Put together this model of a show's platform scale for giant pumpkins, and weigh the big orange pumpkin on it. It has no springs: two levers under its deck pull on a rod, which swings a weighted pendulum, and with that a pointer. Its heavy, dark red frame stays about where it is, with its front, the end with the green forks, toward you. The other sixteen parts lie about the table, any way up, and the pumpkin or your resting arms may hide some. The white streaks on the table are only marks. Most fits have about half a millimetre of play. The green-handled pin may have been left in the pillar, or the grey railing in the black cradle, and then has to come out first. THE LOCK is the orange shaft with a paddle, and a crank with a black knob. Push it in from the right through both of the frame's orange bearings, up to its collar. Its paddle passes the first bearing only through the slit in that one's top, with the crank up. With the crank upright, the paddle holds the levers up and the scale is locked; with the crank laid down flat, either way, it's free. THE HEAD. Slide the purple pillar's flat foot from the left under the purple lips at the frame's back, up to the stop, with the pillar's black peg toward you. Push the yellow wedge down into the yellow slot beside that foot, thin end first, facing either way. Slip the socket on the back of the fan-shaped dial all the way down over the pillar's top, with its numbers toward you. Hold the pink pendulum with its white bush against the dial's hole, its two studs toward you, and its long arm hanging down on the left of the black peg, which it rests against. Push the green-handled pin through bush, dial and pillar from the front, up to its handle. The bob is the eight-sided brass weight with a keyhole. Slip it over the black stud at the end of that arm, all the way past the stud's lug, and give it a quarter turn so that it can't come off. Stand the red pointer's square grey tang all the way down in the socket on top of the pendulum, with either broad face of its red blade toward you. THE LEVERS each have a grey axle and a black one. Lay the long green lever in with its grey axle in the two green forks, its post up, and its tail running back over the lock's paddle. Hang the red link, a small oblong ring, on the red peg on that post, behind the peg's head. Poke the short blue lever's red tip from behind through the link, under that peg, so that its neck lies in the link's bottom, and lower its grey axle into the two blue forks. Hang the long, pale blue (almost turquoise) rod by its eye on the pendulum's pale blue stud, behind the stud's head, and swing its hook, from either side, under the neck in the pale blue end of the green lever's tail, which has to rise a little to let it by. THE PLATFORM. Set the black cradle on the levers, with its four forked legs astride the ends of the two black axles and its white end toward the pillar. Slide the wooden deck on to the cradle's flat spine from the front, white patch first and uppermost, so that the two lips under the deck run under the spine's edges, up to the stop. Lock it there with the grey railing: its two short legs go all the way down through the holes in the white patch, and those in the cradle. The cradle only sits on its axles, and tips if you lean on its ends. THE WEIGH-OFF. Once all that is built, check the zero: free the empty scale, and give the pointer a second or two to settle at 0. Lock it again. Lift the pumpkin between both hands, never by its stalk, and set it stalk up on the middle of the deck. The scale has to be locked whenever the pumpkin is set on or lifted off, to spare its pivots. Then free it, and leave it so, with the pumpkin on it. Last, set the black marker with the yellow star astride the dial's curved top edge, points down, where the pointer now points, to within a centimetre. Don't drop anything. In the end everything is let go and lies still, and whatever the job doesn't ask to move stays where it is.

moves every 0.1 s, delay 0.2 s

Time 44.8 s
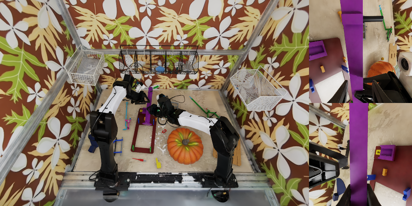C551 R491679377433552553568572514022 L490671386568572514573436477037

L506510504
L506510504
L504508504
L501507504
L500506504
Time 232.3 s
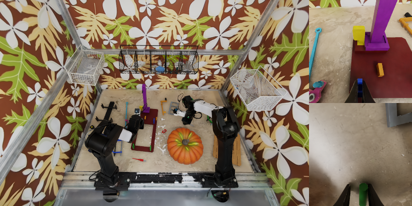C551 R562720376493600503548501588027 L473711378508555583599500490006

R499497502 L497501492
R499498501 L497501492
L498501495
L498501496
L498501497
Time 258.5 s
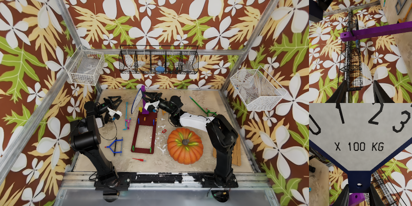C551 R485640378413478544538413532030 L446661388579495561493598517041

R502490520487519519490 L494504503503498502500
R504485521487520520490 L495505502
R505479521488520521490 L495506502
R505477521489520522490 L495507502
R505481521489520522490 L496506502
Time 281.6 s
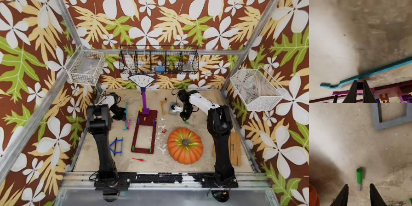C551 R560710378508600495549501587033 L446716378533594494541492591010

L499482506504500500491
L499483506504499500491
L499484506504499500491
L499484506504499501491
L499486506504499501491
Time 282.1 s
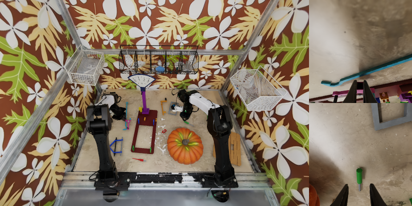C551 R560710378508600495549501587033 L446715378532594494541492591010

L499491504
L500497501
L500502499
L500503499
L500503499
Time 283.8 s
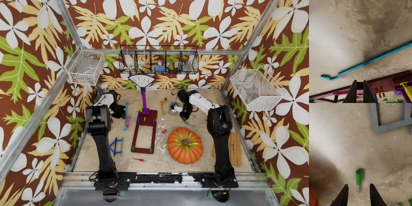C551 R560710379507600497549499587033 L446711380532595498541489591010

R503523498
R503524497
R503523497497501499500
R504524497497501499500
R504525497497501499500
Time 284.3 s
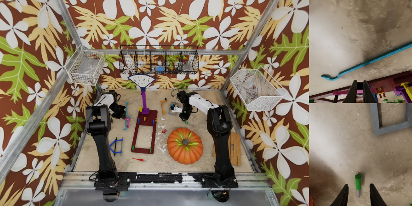C551 R560713379507600498549499587033 L446711379532595497541489591010

R504525496497501499500
R504523495496501499500
R504521496496501498500
R504520496496501498500
R504520496496501498500
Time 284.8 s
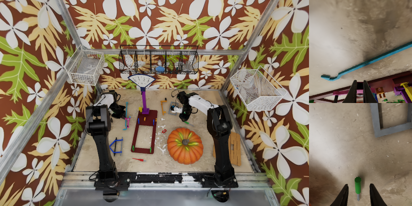C551 R560714379506600498549498587033 L446711380532595498541489591010

R505520496496501498500
R504519496497501499500
R503514496497501499500
R501507498
hold
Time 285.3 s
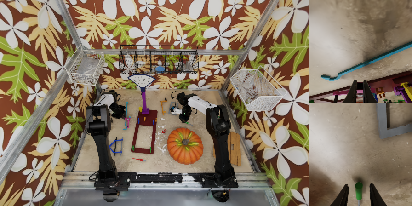C551 R560719378508600495549501587033 L446711380532595498541489591010

hold
R500498501
R500498501
R500498501
R500498501
R500498501
R500498501
R500498501
R500498501
R500498501501500500467
R500498501501500500467
R500498501501500500487
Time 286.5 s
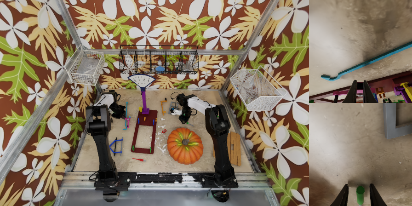C551 R560719378508600495549501587013 L446711380532595498541489591010

R500498501501500500490
R500498501501500500490
R500499501500500500490
R499499500
R499499500
R500499500
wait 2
R500491500 L501495501503502501491
R500483500 L503491501507504503491
R496478498501498501490 L505482502512507505491
R493477495502497501490 L507470505517510506491
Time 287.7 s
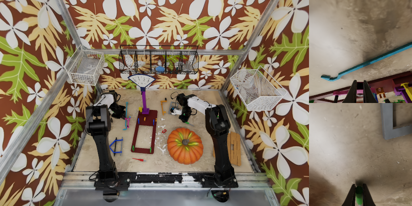C551 R560718379508600495549500587011 L446713379532595497541489591010

R488476492506493503490 L509455511523512508491
R484475492509491504490 L510450514526513509491
R478476491512487506490 L511450512526513509491
R473478493515484507490 L512451512526513509491
R472481496516484508490 L512451512526513509491
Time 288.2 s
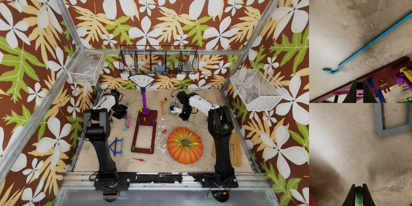C551 R557710377505600503545495589011 L450703378525596511554477581010

R471481498517484508490 L513449513527513510491
R470480500517484509490 L514447514527514510491
R469480500517483509490 L514446514528513510491
R468479500518483509490 L515445514528513509491
R467478500518483510490 L515444513528512509491
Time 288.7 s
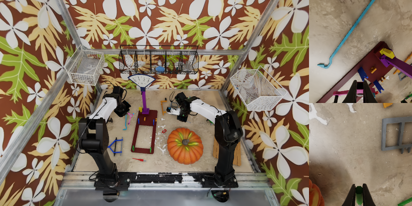C551 R548703375495598521530482594011 L456688379519593532569464563010

R466478499518483510490 L516442513529512508491
R465476500519482511490 L516442513530512508491
R464475499519482511490 L517442513530511508491
R463474499520481511490 L517441514531511508491
R462472499521481512490 L517441514531510507491
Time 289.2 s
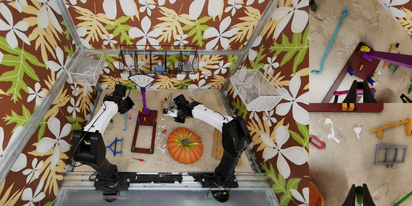C551 R539696373481591537515466593011 L463673379518583553581457540010

R462471498521480512490 L516441513532509506491
R461470498522480512490 L515442513531508506491
R460468498523480512490 L515443513531507505491
R459467497523480513490 L514446513531506504491
R459466497523480513490 L512449511530505503491
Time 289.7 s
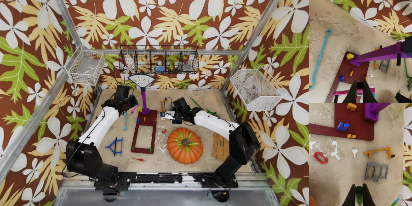C551 R527688371463579549501448585011 L470661381520568571588455518010

R460464497523480513490 L511451510529504503491
R460463496524480513490 L510450510529503502491
R460462494524480513490 L509452510529502502491
R460461493524479514490 L507454509529501501491
R461460492525479514490 L506456510527500501491
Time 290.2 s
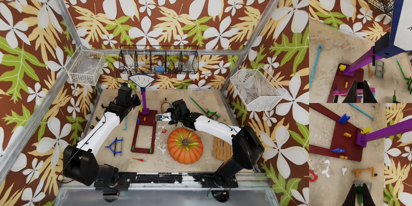C551 R515680370444562555491430571011 L474655383522552582591458503010

R462459491525479514490 L506456510525500500491
R461460490525480514490 L509455514522500499491
R461460489525479514490 L512456518518500498491
R462464489524479513490 L512461519515499498491
R463470488523480512490 L512464521512499498491
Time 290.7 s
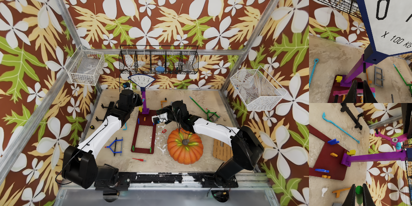C551 R503668368426540553489414549011 L477652385522540589592461495010

R463472488523480511490 L507464515512499498491
R462468487524480512490 L504463510512500497491
R462462488525480513490 L502465507512500497491
R463458488526480514490 L502466506511500497491
R473464489521484512490 L502466506511500497491
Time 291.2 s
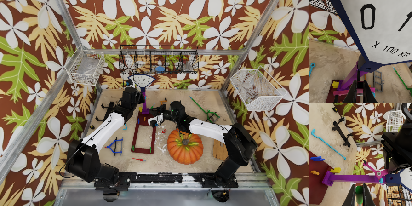C551 R492662365412522542489405528011 L479651389521539590592461495010

R477468489520485511490 L502466506511500497491
R479472490518486510490 L502469505511500498491
R481477492515489509490 L501477503508500498491
R486481497513491507490 L501487501505500499491
R490483500511494506490 L501492500
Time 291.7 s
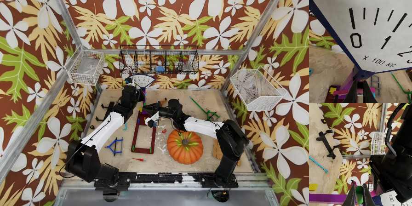C551 R484654364405508532495401511011 L480646391522533592591460493010

R492485501509495505490 L500495499
R494488503507496504490 L500495499
R496492504506497504490 L500496499
R497494507505498503490 L500496499
R499496509505499503490 L500496499
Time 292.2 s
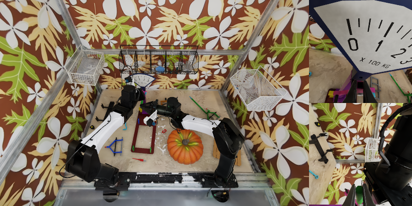C551 R481650364403502526499400504011 L480644391522531593591460492010

R499495509505499503490 L500496499
R499495507505499502490 L500498499
R498495504505498502490
R498496501504498502490 L500504499
R497498500504498502490 L500505499
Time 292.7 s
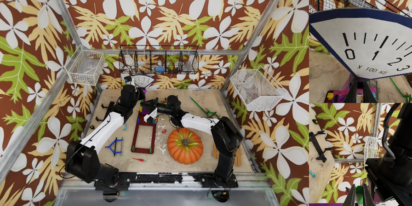C551 R481649368403501526499400503011 L480642391522528593591459491010

R497500500503499502490 L500505500
R498500501503499502490 L500505500
R498498501503499502490 L500505500
R499495500503499502490 L500505500
R500494500503500502490 L500505500
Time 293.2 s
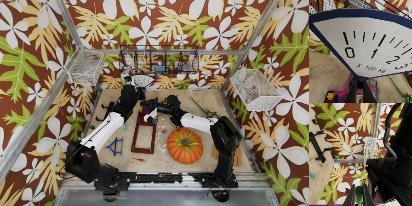C551 R481650368403501525500400503011 L480642391522528593591459491010

R500495500 L500505500
R500498500 L500505500
L500505500
L500504500
L500504500
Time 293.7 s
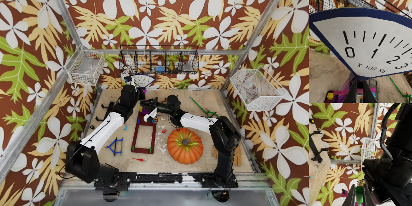C551 R480648368403498524502400499011 L480642391522528593591460491010

L500503500
L500503500
L500502500
L500502500
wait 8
L498502502
L497502504
L497502505
L498502506
L499502507
L498501507
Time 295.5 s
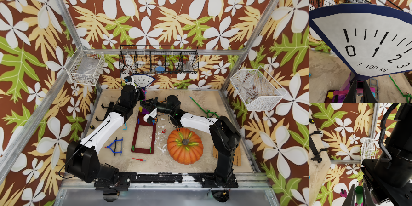C551 R480648368403498524502400499011 L480643391522529593591460491010

L498498506
L498496505
L499495505
L499496505
L499495504
L500494504
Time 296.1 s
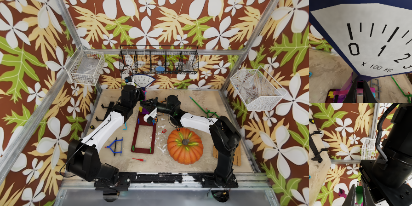C551 R480649368403498524502400500011 L480645392521531593591460492010

L501493502
L501493502
L500495501
L500497501
L500498501
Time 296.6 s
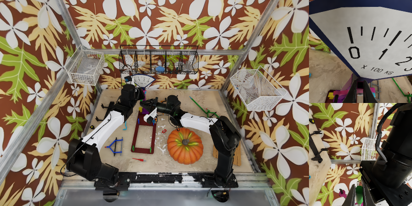C551 R480649368403498524502400500011 L480644393522530593591460491010

hold
hold
hold
hold
hold
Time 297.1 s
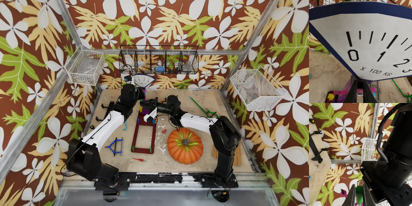C551 R480649368403498524502400500011 L480643393522529593591460491010

hold
R500500502
R499501503500500499490
R498502504
R497502505500501498490
R495501505
R493499504
R493496504
R495493504
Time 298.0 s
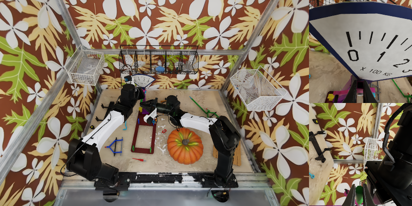C551 R480651368403502525499400502011 L480643393522529593591460491010

R496492504
R496491503503500501490
R496491503503500501490
R497492503
R497494502
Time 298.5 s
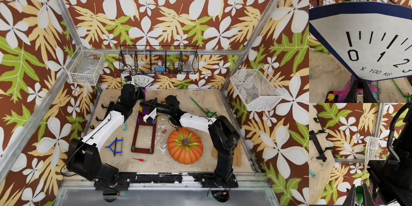C551 R480651369403502526498400501011 L480643393522529593591460491010

R498497501
hold
hold
hold
hold
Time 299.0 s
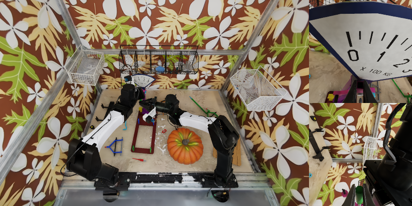C551 R479650370403501526499400499011 L480643393522529593591460491010

R501500502
R503499504
R503499505
R503500505
R502500504
R502501504
R503501505
R503500505
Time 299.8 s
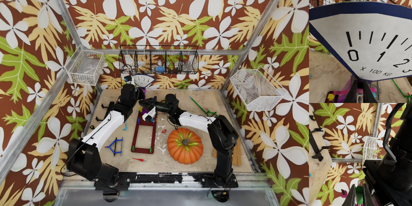C551 R479650370403501526499400499011 L480643393522529593591460491010

R504500504
R504500504
R504500503
R504500503
R504500504
R503500503
